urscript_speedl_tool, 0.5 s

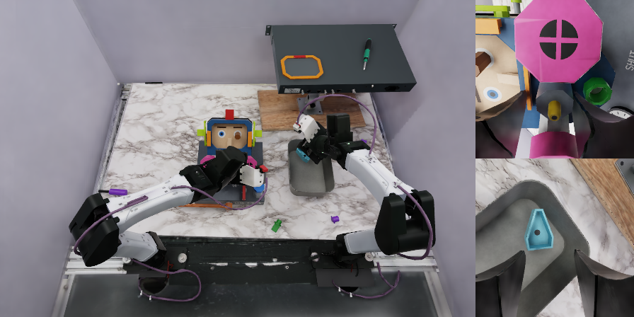R 273 836 525, -32 72 61, 60 -34 72, 57. L -24 792 441, 38 64 67, 1 72 -70, 52. Camera 956, 0 87 49, 100 -1 0

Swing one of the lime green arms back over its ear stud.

speedl(in_tool([0.000, 0.000, 0.000, 0.00, 0.00, 0.00]), a=5) # right
rq_move(92) # right
speedl(in_tool([-0.015, -0.035, -0.119, -0.10, 0.07, -0.09]), a=5) # left
rq_move(107) # left
